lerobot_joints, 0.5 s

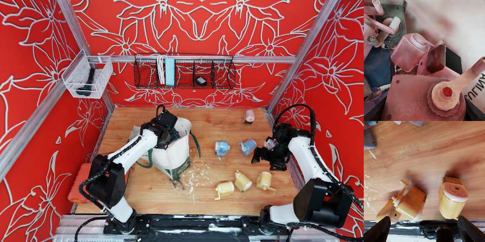R joints -11 81 68 -78 -11 5, 228 -316 146, 3 20 -98, -28 -94 -19, 88. L joints -26 94 76 -45 -9 -56, 363 141 152, 46 -6 -88, 45 -84 30, 86. Camera -135 67 880, 65 0 -76, 0 -100 0
{"right_j1.pos": -11.3, "right_j2.pos": 81.2, "right_j3.pos": 68.1, "right_j4.pos": -78.0, "right_j5.pos": -10.6, "right_j6.pos": 5.3, "right_grip.pos": 96, "left_j1.pos": -26.1, "left_j2.pos": 93.8, "left_j3.pos": 76.0, "left_j4.pos": -45.2, "left_j5.pos": -9.2, "left_j6.pos": -56.2, "left_grip.pos": 93}

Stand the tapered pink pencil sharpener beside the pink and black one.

{"right_j1.pos": -7.6, "right_j2.pos": 79.9, "right_j3.pos": 69.4, "right_j4.pos": -67.3, "right_j5.pos": -22.5, "right_j6.pos": 2.7, "right_grip.pos": 97, "left_j1.pos": -25.8, "left_j2.pos": 91.4, "left_j3.pos": 89.6, "left_j4.pos": -48.5, "left_j5.pos": -4.2, "left_j6.pos": -56.0, "left_grip.pos": 49}
